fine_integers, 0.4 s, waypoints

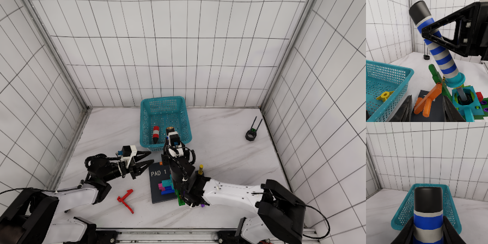R 304 -17 274, 98 22 -2, 22 -98 -1, 34. L 267 76 199, 42 -91 -2, -91 -42 2, 38. Camera -123 -60 886, 65 0 -76, 0 -100 0
30354,-1737,27422,-21279,-2263,-20789,3387,26706,7609,19933,15389,-9658,15003,3821

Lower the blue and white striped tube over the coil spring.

29680,-1920,26384,-21268,-2271,-20822,2252,26763,7611,19943,15402,-9689,15037,3752
